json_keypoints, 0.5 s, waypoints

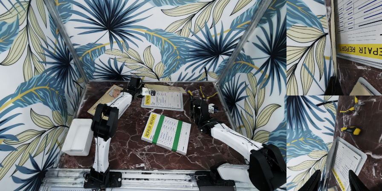R 385 -239 182, 88 -16 -45, -47 -15 -87, 50. L 555 71 137, 70 -40 -60, -60 14 -79, 2. Camera -105 79 896, 62 0 -79, -1 -100 -1
{"right": {"points": [279.7, -220.7, 236.3, 401.7, -234.1, 212.6, 368.6, -244.7, 151.8]}, "left": {"points": [471.6, 119.0, 208.5, 548.4, 72.5, 128.1, 561.7, 69.5, 145.6]}}

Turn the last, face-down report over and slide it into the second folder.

{"right": {"points": [277.1, -218.8, 226.1, 398.4, -225.5, 196.6, 362.8, -239.3, 137.4]}, "left": {"points": [427.6, 124.0, 145.4, 526.7, 75.5, 97.0, 532.9, 73.6, 115.9]}}
